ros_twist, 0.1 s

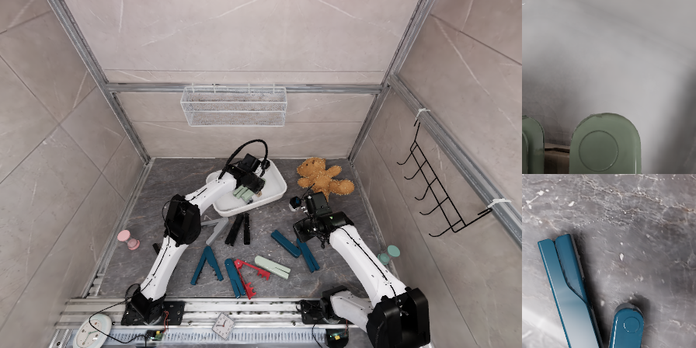R 250 -212 129, 36 23 -90, 48 -87 -3, 30. L 497 -56 82, 42 -36 -83, -67 -74 -2, 31. Camera -114 -56 884, 65 -1 -76, -1 -100 1

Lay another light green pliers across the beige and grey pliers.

right_twist: {linear: {x: 0.000, y: 0.000, z: 0.000}, angular: {x: 0.00, y: 0.00, z: 0.00}}
right_gripper: {position: 0.029}
left_twist: {linear: {x: -0.006, y: 0.015, z: -0.029}, angular: {x: 0.00, y: 0.00, z: 0.00}}
left_gripper: {position: 0.016}
